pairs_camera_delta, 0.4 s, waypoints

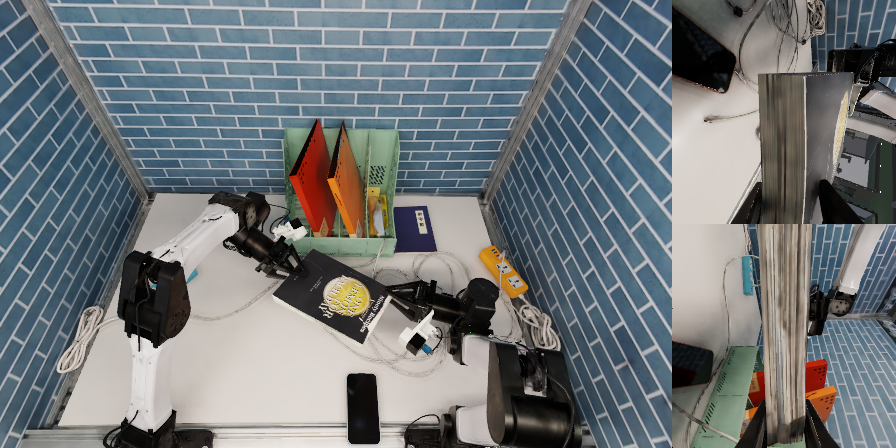R 121 155 801, -95 -23 20, -1 -65 -76, 23. L -85 117 832, 79 59 15, 45 -40 -80, 36. Camera 905, 1 -63 -77

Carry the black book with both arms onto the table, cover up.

R: position x=-98 y=+57 z=+21 rotation rx=-0.2 ry=-8.6 rz=-17.6 grip=-23 | L: position x=-100 y=+122 z=-12 rotation rx=-0.4 ry=-7.9 rz=-18.1 grip=-6
